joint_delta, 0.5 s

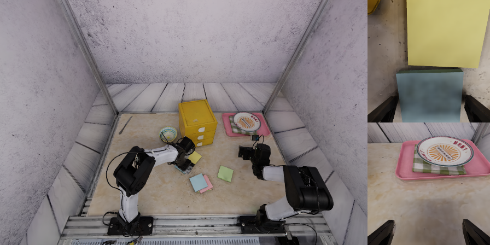R joints -3 89 24 34 0 -1, 383 -329 76, 87 -6 -50, -6 -100 1, 87. L joints -40 110 67 -34 0 -2, 303 61 16, 19 -14 -97, -60 -80 0, 87. Camera -124 61 884, 66 -1 -75, -1 -100 0

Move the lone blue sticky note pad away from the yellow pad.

R508491502476512507500 L500500498503500500463
